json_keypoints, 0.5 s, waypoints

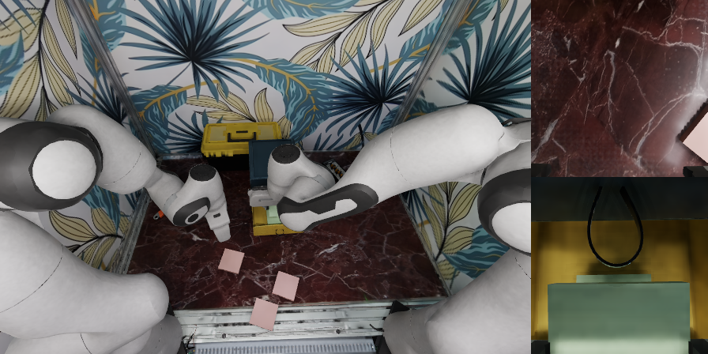R 368 3 174, 9 0 -100, 6 -100 1, 73. L 352 223 91, 0 0 -100, -92 -40 0, 76. Camera -67 64 872, 63 -2 -78, -1 -100 1
{"right": {"points": [357.1, 3.9, 293.8, 365.1, 50.0, 173.8, 370.3, -43.1, 174.7]}, "left": {"points": [351.8, 223.5, 211.4, 307.9, 204.0, 91.4, 395.8, 242.2, 91.4]}}

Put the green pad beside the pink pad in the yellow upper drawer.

{"right": {"points": [365.7, 8.5, 256.3, 373.1, 52.7, 136.4, 378.4, -36.3, 137.1]}, "left": {"points": [352.1, 223.9, 211.4, 307.1, 203.9, 91.4, 397.1, 242.8, 91.3]}}
